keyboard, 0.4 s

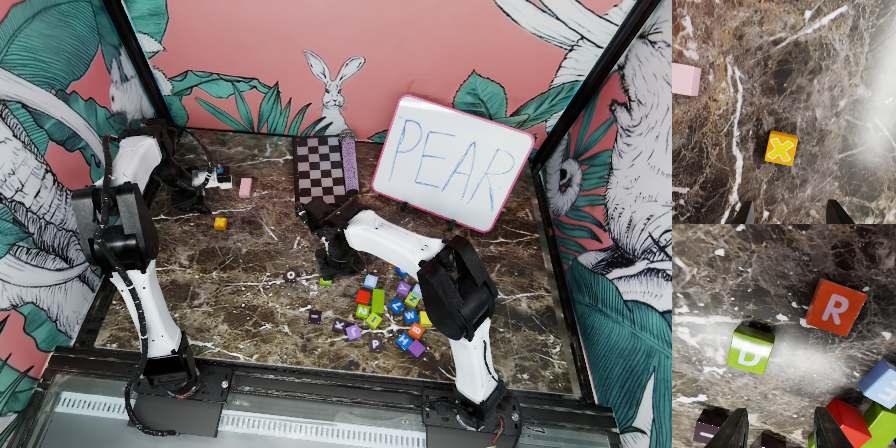R 19 855 403, -4 100 4, 97 3 23, 38. L -311 811 571, 34 94 5, 17 -1 -99, 40. Camera 920, 2 84 54, 100 -2 0

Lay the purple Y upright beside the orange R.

R> d92 f2 s14 i4 q29 l4 x1
